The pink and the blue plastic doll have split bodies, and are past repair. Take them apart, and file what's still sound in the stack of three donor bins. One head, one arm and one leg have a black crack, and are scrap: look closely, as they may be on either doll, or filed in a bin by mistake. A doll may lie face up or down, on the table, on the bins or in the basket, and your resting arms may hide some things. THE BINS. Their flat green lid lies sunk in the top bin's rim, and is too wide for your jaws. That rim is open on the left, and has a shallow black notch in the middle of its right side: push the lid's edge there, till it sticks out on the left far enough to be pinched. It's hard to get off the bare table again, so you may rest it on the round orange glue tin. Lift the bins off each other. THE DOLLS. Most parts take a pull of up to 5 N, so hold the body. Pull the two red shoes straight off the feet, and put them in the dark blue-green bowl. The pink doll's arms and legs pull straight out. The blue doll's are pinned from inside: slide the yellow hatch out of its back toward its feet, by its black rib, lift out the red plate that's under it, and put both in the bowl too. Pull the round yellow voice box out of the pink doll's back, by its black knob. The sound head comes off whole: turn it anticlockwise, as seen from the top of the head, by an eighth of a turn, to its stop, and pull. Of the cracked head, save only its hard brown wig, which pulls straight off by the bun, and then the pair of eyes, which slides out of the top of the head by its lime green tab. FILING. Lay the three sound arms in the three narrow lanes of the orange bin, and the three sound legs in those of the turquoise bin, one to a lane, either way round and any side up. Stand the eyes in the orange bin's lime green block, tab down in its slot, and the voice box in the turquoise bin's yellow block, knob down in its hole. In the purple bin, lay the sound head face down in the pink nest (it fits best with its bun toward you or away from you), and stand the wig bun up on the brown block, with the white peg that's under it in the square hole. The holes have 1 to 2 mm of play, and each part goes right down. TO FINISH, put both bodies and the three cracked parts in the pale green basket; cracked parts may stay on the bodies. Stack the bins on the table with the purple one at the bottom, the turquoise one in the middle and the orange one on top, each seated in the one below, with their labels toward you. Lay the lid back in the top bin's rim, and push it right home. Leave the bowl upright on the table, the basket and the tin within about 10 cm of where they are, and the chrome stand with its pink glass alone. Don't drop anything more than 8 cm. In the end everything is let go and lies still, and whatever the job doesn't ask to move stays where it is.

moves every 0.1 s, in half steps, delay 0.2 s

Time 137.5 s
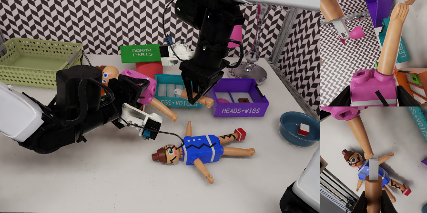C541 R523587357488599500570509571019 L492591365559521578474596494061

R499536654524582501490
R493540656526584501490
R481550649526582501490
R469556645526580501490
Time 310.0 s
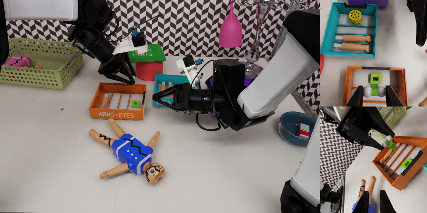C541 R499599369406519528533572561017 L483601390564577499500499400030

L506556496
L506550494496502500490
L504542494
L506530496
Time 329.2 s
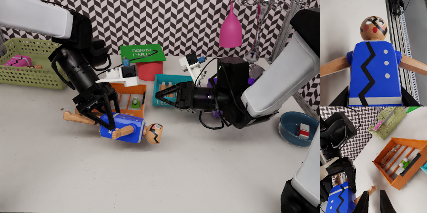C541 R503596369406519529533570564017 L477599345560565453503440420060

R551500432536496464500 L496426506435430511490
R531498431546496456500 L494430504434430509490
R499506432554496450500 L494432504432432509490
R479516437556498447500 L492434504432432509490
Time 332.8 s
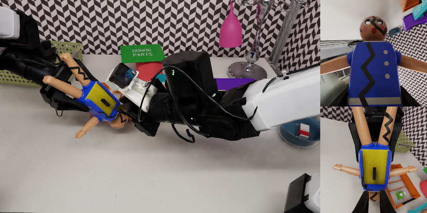C541 R480587346419537546532463587017 L465588353591535479534464587060

L500506500
L500506500
L500504500
hold
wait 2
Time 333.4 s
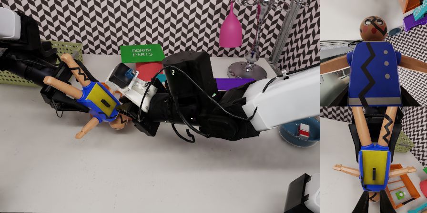C541 R480587346419537546532463587017 L465589353591535479534465587060

R492502504502502502500
R484504507504506504500
R477506511504506504500
R477502517504506504500
R479496521502506506500
R479494521502504506500
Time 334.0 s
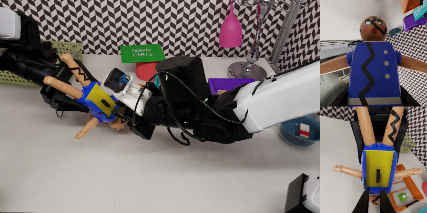C541 R476590347420537546532462587017 L465589353591535479534465587060

R481498517502504506500
R483502515
R485504515
R483502515498502502500
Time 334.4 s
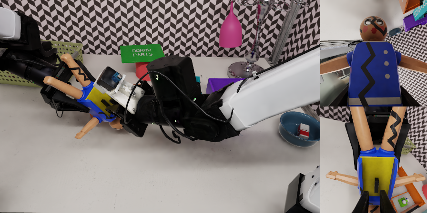C541 R473590349420536548534461586017 L465589353591535479534465587060

R487500513
R489498512
R498504506
R502506504
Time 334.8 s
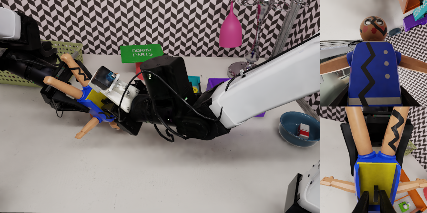C541 R470590351419535548534461586017 L465589353591535479534465587060

R504504504
R504502504
R504502504
R504502504
R502502502
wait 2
R502504500
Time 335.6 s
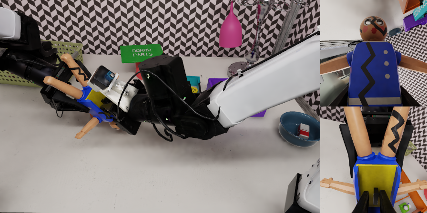C541 R470590351419535548534462586017 L465589353591535479534465587060

R502504500
R502504500
R502504500
hold
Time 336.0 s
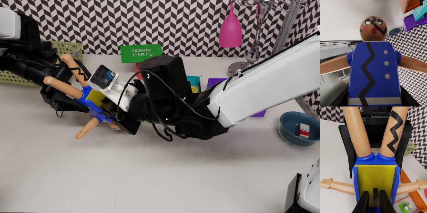C541 R470590351419535548535462586017 L465589353591535479534465587060

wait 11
R502502500500500500483
R502504500500500500483
R500504498500500500495
R500504496
R500504496
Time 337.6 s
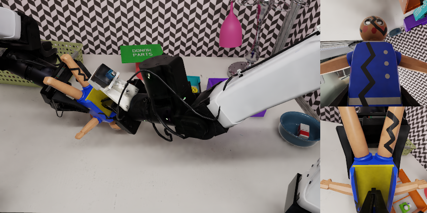C541 R470590352420534548536463586005 L465589353591536478535465587060

R500504496
R502504498
R502504498
R502504498
R500504498
R502504500
R502504500
R502504500
R500504498
R500504498
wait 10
R500502498498500496496
R500502498498500492496
R490488494498500494496
R482472491498500494496
R475458487
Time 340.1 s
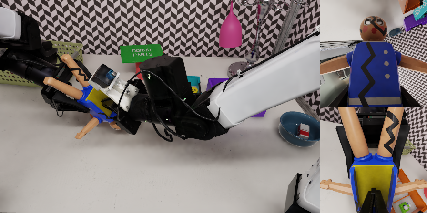C541 R470590352420535549536463585005 L465589353591536479535464587060

R471444485
R463430480 L502498496
R457416478500498508496 L504498496
R449400474501494514496 L506498496
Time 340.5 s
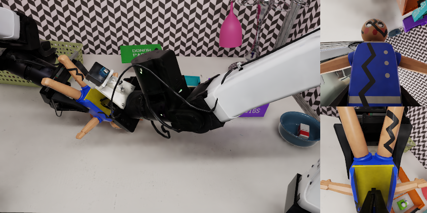C541 R469590352425542551535461585005 L464589354591536479534464587060

R441382471503492520496 L506498494
R439376471505490526496 L506500496
R435370469509486532496 L506500496
R435374471508486536496 L506502496
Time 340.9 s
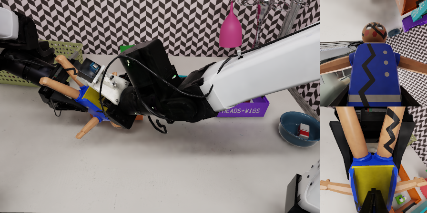C541 R469589352430549552535460585005 L464588354591535480533464587060

R437376471510484539496 L506504496
R435376471510484541496 L506504496
R435376471510482541496 L506504496
R435376471510482541496 L506504496
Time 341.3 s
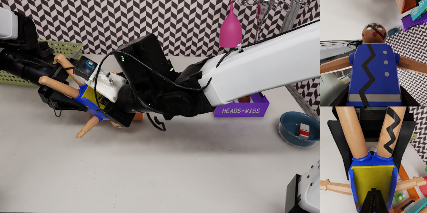C541 R469589352432551553535460584005 L464588354592534480532464588060

R435378471510482541496 L506504496
R435376471510482542496 L506506496
R435376471510482542496 L506506496
R437380471510484541496 L506506496
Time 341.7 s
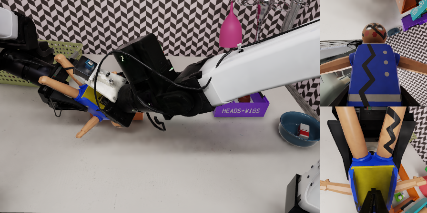C541 R469589352432551553535459584005 L464588354592534480532464587060

R439382473510484539496 L506506496
R441388475510484539496 L504508498
R445394477510486537496 L504508498502502504490
R447398480510486535496 L504510498
R451404484509488532496 L502512498502502504490
R453410486509488530496 L502512498502502506490
R456416488509490528496 L502514498504504506490
R458420490509490526496 L502514498504504506490
R460426492509492524496 L500516500504504506490
R462426492509492524496 L500516500504504506490
R462428494509492524496 L502516498504504506490
R462428494509492524496 L502516498504504506490
R462428494509492524496 L502516498504504506490
R462428494509492524496 L500516500504504506490
R462428492509492524496 L500516500504502506490
R462428494507492524496 L500514500504502506490
R464430494507492524496 L498514500502502506490
R462430494507492524496 L498514500502502506490
R462430494507492524496 L498514500502502506490
R462424496509494526496 L498514500502502506490
R462420498509494528496 L498514500502502506490
R462414500509496532496 L498514500502502506490
R460408504508498534496 L498514500502502506490
R460402508508498538496 L498514500502502506490
R459398510508500540496 L498514500502502506490
R459396510510500541496 L498514500502502506490
R459394512510500542496 L498514500502502506490
R459394512510500542496 L498514500502502506490
R459394512510500542496 L498514500502502506490
R459394512510500542496 L498514500502502506490
R459394512510500542496 L498514500502502506490
R459394512510500542496 L498514500502502506490
R459394512510500542496 L498514500502502506490
R459394512510500542496 L498514500502502506490
R459394512510500541496 L498514500502502506490
R459390512510502544496 L498514500502502506490
R459386514510502546496 L498514500502502506490
R459380518510504548496 L498514498502502506490
R459376522510504550496 L498514500502502506490
R459372524510506552496 L498514500502502506490
R459368526510506554496 L498514500502502506490
R459366528509508556496 L498514498502502506490
R459364528509508556496 L498512498502502506490
R459364528509508556496 L498512498504504506490
R459364528509508556496 L498512498504504504490
R459364528511508557496 L498512498504504504490
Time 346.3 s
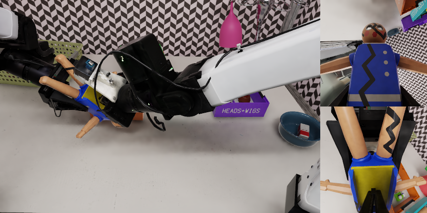C541 R469589352432551553536460584005 L464588354592535480532464588060

R459364528511508557496 L498512498504504504490
R461364528512508555496 L498510498
R469378527512508549496 L498506496
R479390529512510545496 L498506496
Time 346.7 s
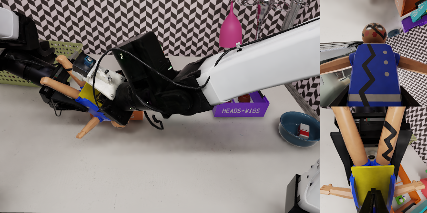C541 R467586352429548552537463585005 L464589354591536480533464587060

R477392527512508543496 L498506496
R477392525512508543496 L498504496
R477394523514508541496 L498506496
R477396523514506541496 L498506496
